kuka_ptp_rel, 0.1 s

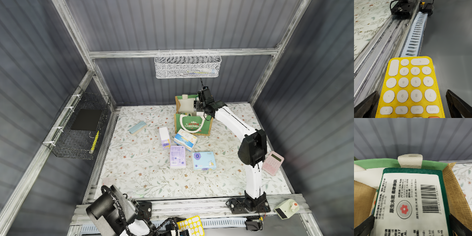R joints 25 121 114 -37 22 20, 543 -119 220, 75 -6 -66, -7 -100 0, 79. L joints -135 92 14 30 -49 -36, -97 32 26, 22 -84 -49, -97 -22 -6, 90. Camera -101 66 903, 62 -1 -78, -4 -100 -1

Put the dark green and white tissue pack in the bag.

R: PTP_REL {A1 -0.03, A2 0.05, A3 -0.07, A4 0.03, A5 -0.11, A6 0.07}
R: GRIP(90.2)
L: PTP_REL {A1 -0.07, A2 -0.33, A3 0.27, A4 -0.61, A5 0.06, A6 0.02}
L: GRIP(90.2)
